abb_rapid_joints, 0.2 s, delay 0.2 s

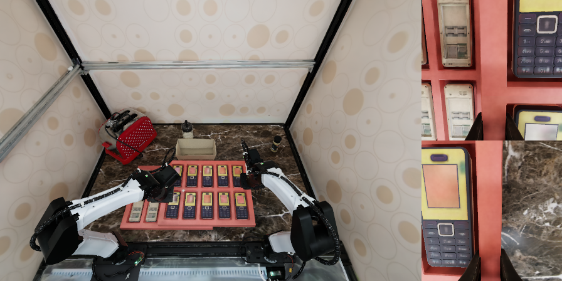R joints 15 79 52 -49 2 16, 265 -239 87, 24 3 -97, -1 -100 -4, 22. L joints -44 80 53 -53 -12 -43, 213 145 89, 28 3 -96, -1 -100 -3, 22. Camera -129 -55 885, 64 -1 -77, -1 -100 0
T_ROB_R: MoveAbsJ [15.4,78.6,52.2,-49.3,2.3,15.9], vmax, fine, tool0;
T_ROB_R: g_MoveTo 21.5;
T_ROB_L: MoveAbsJ [-44.3,80.3,53.5,-52.6,-12.4,-42.8], vmax, fine, tool0;
T_ROB_L: g_MoveTo 21.8;

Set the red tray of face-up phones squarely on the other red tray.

T_ROB_R: MoveAbsJ [30.0,85.5,57.3,-47.4,6.9,30.3], vmax, fine, tool0;
T_ROB_R: g_MoveTo 9.6;
T_ROB_L: MoveAbsJ [-29.6,71.1,45.1,-50.2,-9.7,-28.1], vmax, fine, tool0;
T_ROB_L: g_MoveTo 8.7;
